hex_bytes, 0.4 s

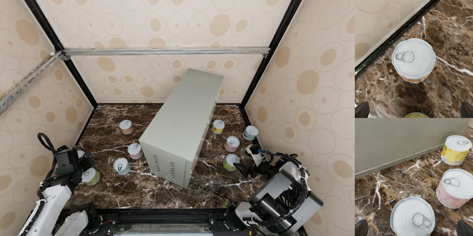R 323 673 302, -55 49 67, 78 2 63, 96. L -486 693 284, -48 70 53, 74 0 67, 97. Camera 799, 0 77 64, 100 0 0

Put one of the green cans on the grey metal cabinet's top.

7E880F8198038117F401380080080080080080001B
